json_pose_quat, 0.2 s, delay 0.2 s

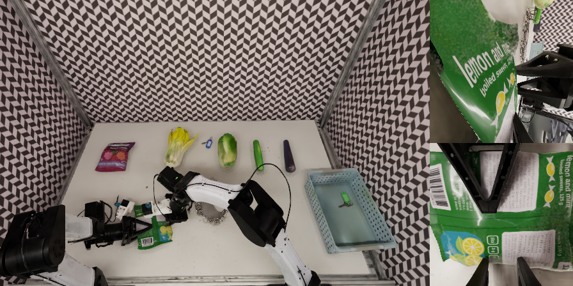R 244 126 23, -15 44 -88, 96 28 -2, 30. L 212 194 23, 26 -89 -37, 11 -35 93, 18. Camera -109 -48 883, 64 0 -77, -1 -100 -1
{"right": {"position": [0.244, 0.126, 0.023], "rotation": [0.200, -0.587, -0.773, -0.136], "gripper": 0.030}, "left": {"position": [0.212, 0.194, 0.023], "rotation": [0.556, 0.819, 0.121, 0.079], "gripper": 0.018}}

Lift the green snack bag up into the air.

{"right": {"position": [0.251, 0.118, 0.057], "rotation": [0.203, -0.584, -0.772, -0.146]}, "left": {"position": [0.212, 0.193, 0.027], "rotation": [0.566, 0.812, 0.118, 0.077], "gripper": 0.004}}
